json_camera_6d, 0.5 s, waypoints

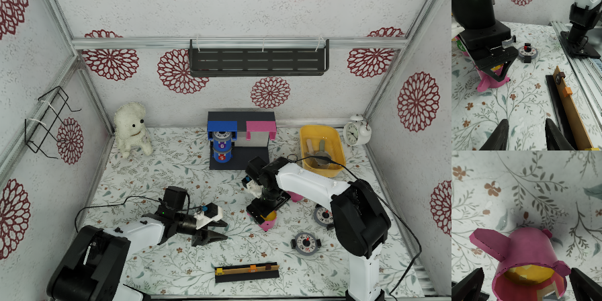R 139 211 916, 1 64 77, 76 -50 41, 94. L -9 246 825, 93 26 28, 1 72 -69, 37. Camera 897, 0 -64 -77
{"right": {"position": [0.139, 0.211, 0.916], "rotation": [-0.645, -0.584, 0.493, 0.764, -0.500, 0.408], "gripper": 0.094}, "left": {"position": [-0.009, 0.246, 0.825], "rotation": [0.380, -0.644, -0.664, 0.011, 0.721, -0.693], "gripper": 0.037}}

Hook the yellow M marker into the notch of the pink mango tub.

{"right": {"position": [0.139, 0.186, 0.888], "rotation": [-0.642, -0.589, 0.491, 0.767, -0.497, 0.406], "gripper": 0.095}, "left": {"position": [-0.049, 0.329, 0.770], "rotation": [0.854, -0.375, -0.360, 0.083, 0.782, -0.618], "gripper": 0.037}}
